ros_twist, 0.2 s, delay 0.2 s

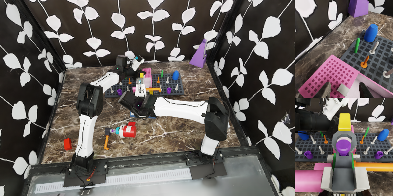R 307 -2 214, 86 -8 -50, -8 -100 3, 31. L 550 -18 122, 44 -76 -48, -86 -51 2, 40. Camera -160 3 880, 55 -4 -84, -9 -100 -1

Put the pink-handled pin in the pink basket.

right_twist: {linear: {x: 0.004, y: -0.005, z: 0.000}, angular: {x: 0.00, y: 0.00, z: 0.00}}
right_gripper: {position: 0.000}
left_twist: {linear: {x: 0.000, y: 0.000, z: 0.000}, angular: {x: 0.00, y: 0.00, z: 0.00}}
left_gripper: {position: 0.040}
